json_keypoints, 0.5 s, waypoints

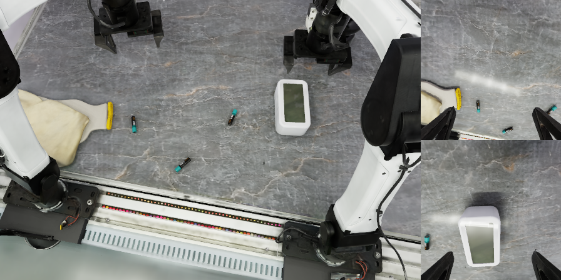R 362 -212 116, 3 -2 -100, 9 -100 2, 91. L 341 182 142, 6 0 -100, 32 -95 2, 91. Camera -104 -73 710, 39 8 -92, 18 -98 -1
{"right": {"points": [358.9, -209.7, 236.0, 357.2, -157.0, 114.8, 367.5, -267.3, 117.3]}, "left": {"points": [333.6, 182.4, 261.5, 358.5, 129.4, 143.0, 322.7, 234.2, 140.4]}}

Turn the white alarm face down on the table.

{"right": {"points": [373.3, -191.8, 220.5, 351.8, -138.8, 101.4, 363.1, -249.0, 101.8]}, "left": {"points": [331.7, 180.8, 263.9, 349.1, 127.9, 144.0, 312.3, 232.4, 143.8]}}
